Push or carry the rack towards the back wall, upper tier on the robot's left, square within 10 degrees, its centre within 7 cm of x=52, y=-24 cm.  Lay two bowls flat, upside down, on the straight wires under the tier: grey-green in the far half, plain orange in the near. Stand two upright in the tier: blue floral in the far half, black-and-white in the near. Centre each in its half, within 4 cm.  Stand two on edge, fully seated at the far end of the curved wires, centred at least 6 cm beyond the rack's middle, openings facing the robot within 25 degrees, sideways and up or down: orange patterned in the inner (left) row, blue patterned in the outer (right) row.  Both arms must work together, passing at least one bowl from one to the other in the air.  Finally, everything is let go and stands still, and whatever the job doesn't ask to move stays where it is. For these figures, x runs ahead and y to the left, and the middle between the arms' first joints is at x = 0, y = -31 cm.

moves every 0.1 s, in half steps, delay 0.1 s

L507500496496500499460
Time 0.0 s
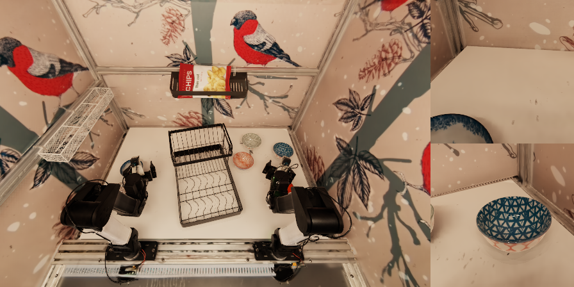C549 R584690373535521591593506463094 L406690372474516595597506526093

L516500491493500496460
L530498483486500494465
L538494474481498491486
L541504467474496489493
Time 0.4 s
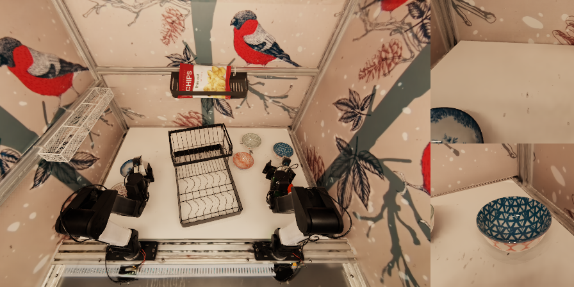C549 R584690373535521591593506463094 L411689371477520595597505523044

L538514466466494489500
L536526460459494489500
L537530454457492489500
L536528446455492490500
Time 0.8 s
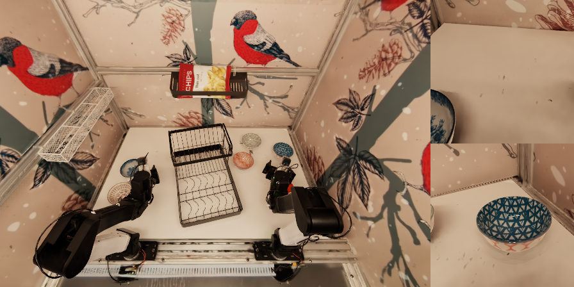C549 R584690373535521591593506463094 L420688366481532593598501520040

L535526440455492490500
L534520432454492491500
L536516423454492491500
L536514417452490491500
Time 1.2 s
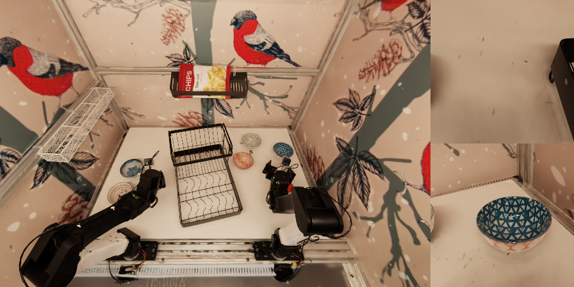C549 R584690373535521591593506463094 L430690359486551585599498517040

L533512413452490493500
L514510427460488497500
L512510426460488499500
L517510420458488500500
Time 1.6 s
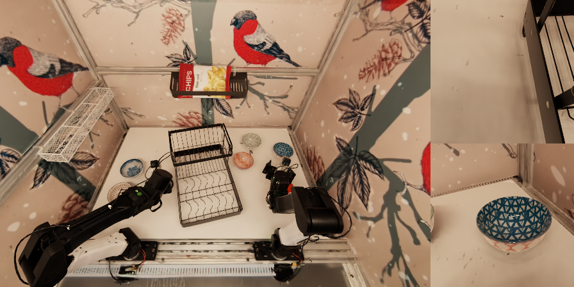C549 R584690373535521591593506463094 L439690348491567573599495516040

L523504427462492498500
L526500424463492496500
L524500418461492495500
L524500418462492497500
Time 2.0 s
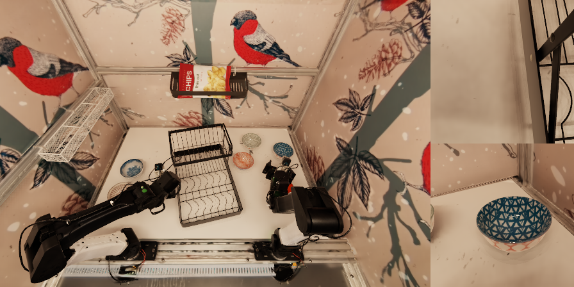C549 R584690373535521591593506463094 L446689339493579561598495518040

L528498417460492497500
L530500416458492498500
L525500422460492499500
L523502429461492501500
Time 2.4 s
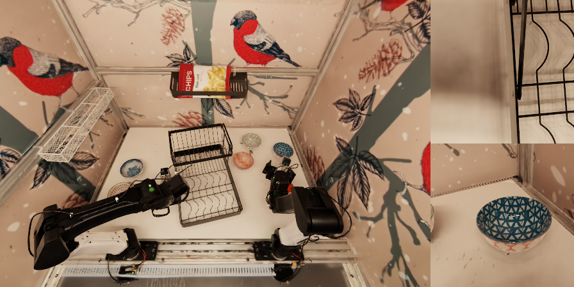C549 R584690373535521591593506463094 L456688327498589545598493519040

L520506438463492502500
L518508447466494504500
L511506453472496504500
L503502462476496505500
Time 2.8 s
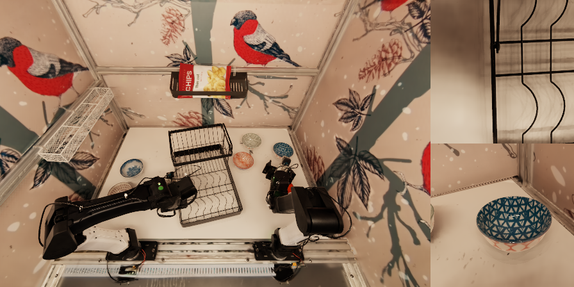C549 R584690373535521591593506463094 L461689321499594533598493521040

L499504467481496506500
L497508474483498507500
L495510474484498509500
L495510476484498509500
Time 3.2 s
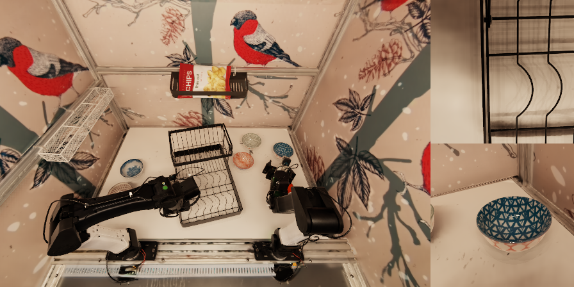C549 R584690373535521591593506463094 L463691318500597526597494522040

L497508476485498506500
L498506478485500506500
L494502481487500506500
L492500486492500507500
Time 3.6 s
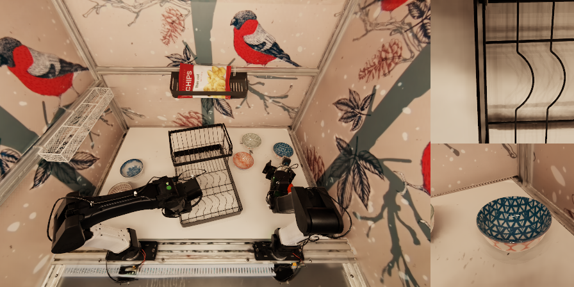C549 R584690373535521591593506463094 L465693316499598521597496523040

L488498487493500506500
L487496489496500507500
L487496489496500507500
L487496491496498507500
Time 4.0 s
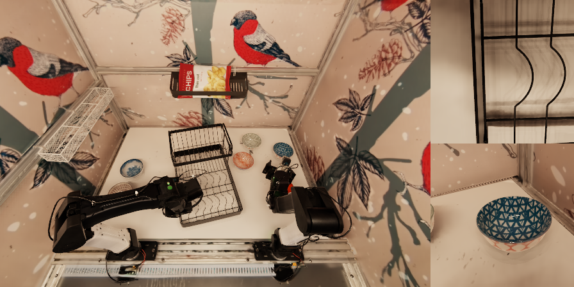C549 R584690373535521591593506463094 L465693315500598519597496523040

L487496491496498507500
L490498493495498506500
L492500494
L495502497
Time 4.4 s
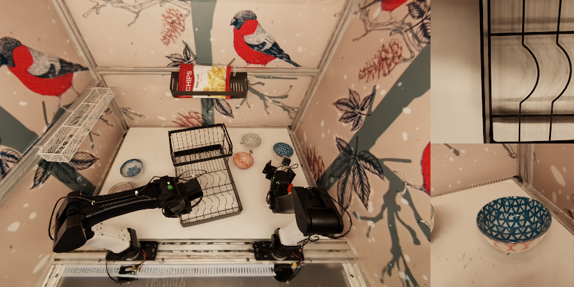C549 R584690373535521591593506463094 L464692314497598517597499523040

hold
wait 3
L495516512
L490534522
L486552529
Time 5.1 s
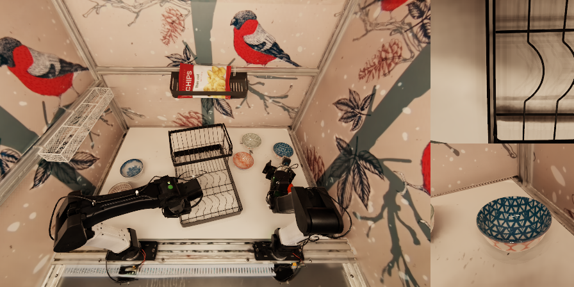C549 R584690373535521591593506463094 L464693315497599517597499524040

L485562527
L492558523
L500546521503506497500
L503534518503506497500
